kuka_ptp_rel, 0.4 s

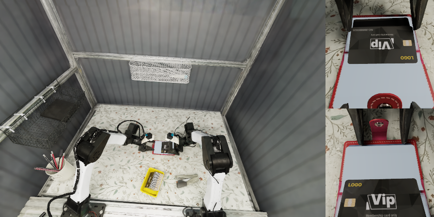R joints 9 118 71 -30 -50 -74, 370 -116 31, 1 78 -63, 100 -2 -1, 84. L joints -23 126 69 5 54 48, 375 -1 17, 1 -89 -47, -100 0 -2, 56. Camera -78 -69 843, 70 1 -71, 5 -100 3

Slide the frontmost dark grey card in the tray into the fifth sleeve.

R: PTP_REL {A1 -0.01, A2 -0.13, A3 0.09, A4 -0.11, A5 0.11, A6 0.16}
R: GRIP(81.9)
L: PTP_REL {A1 0.02, A2 0.02, A3 0.04, A4 0.05, A5 0.16, A6 0.06}
L: GRIP(55.7)
